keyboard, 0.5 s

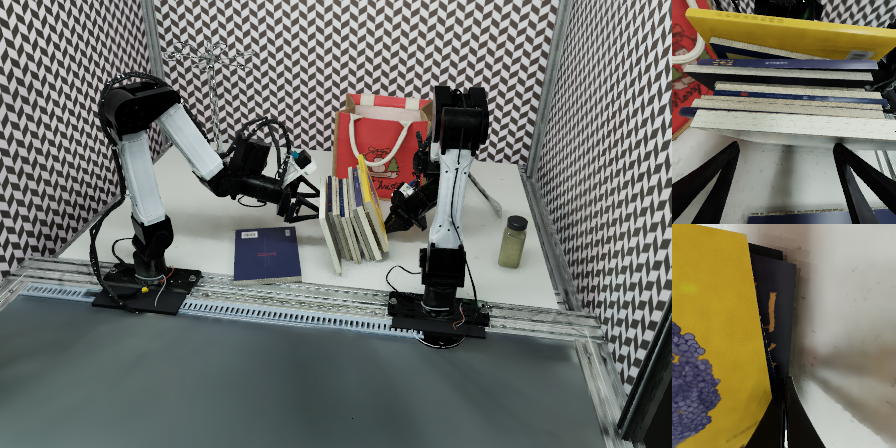R 124 703 1132, -69 72 11, 73 69 4, 0. L -37 629 1123, 94 34 8, 8 0 -100, 93. Camera 733, 1 52 85, 100 -1 0

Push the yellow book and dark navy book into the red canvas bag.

L> s1
